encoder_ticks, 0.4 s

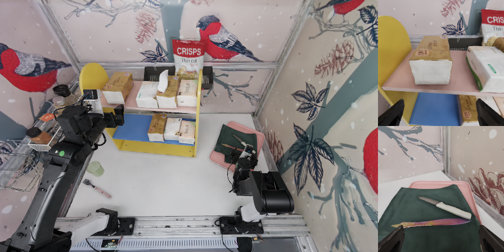R joints -1 88 10 65 23 7, 343 -375 114, 89 -40 -21, -42 -91 -4, 94. L joints -13 64 85 -31 -9 -2, 347 256 463, 98 -5 -19, -5 -100 0, 92. Camera -112 -53 899, 64 -1 -77, -1 -100 0
2033,3049,2164,2793,2304,2130,94,1903,2774,3011,1692,1945,2027,92

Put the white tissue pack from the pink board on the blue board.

2033,3049,2164,2793,2304,2130,94,1602,2833,3023,1699,1647,1949,93
